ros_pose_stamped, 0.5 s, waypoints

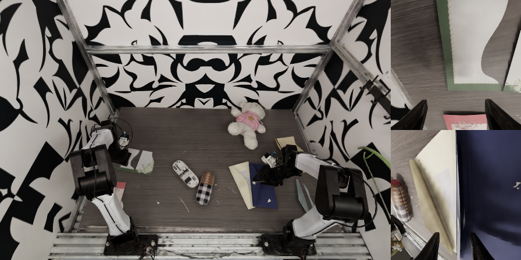R 255 -236 49, 5 58 -81, -9 -81 -58, 35. L 347 429 54, 2 10 -100, -22 -97 -10, 69. Camera -123 66 904, 62 -1 -78, 0 -100 1
right_pose: {position: {x: 0.2547, y: -0.2364, z: 0.0487}, orientation: {x: -0.950, y: 0.051, z: -0.009, w: 0.307}}
right_gripper: {position: 0.0345}
left_pose: {position: {x: 0.3466, y: 0.4294, z: 0.0545}, orientation: {x: -0.992, y: 0.112, z: -0.005, w: 0.050}}
left_gripper: {position: 0.0694}

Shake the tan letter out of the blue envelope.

right_pose: {position: {x: 0.2572, y: -0.2365, z: 0.0465}, orientation: {x: -0.953, y: 0.053, z: -0.015, w: 0.299}}
right_gripper: {position: 0.0334}
left_pose: {position: {x: 0.3466, y: 0.4294, z: 0.0546}, orientation: {x: -0.992, y: 0.112, z: -0.005, w: 0.050}}
left_gripper: {position: 0.0702}
